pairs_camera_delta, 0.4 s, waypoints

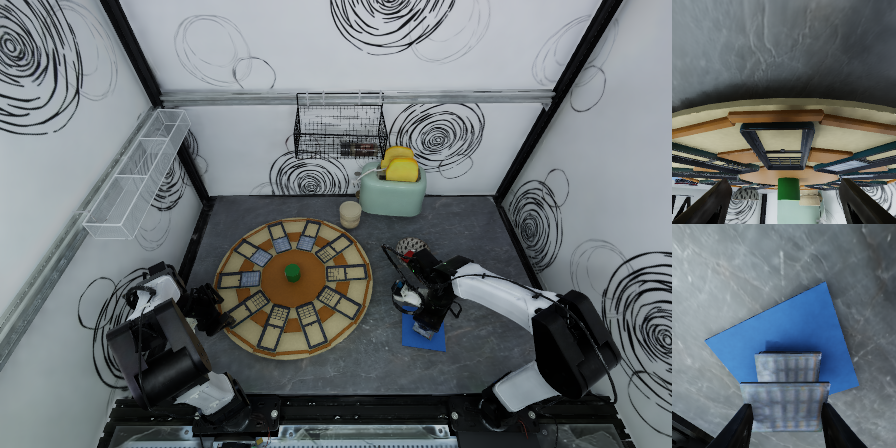R 251 262 849, 1 64 77, 56 -64 53, 51. L -306 242 855, 39 35 85, -60 -60 53, 74. Camera 885, 0 -64 -77

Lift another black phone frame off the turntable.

R: position x=+0 y=-1 z=+0 rotation rx=-0.3 ry=+0.2 rz=+0.0 grip=-5 | L: position x=+4 y=+8 z=+2 rotation rx=+1.0 ry=-2.5 rz=-2.7 grip=+1
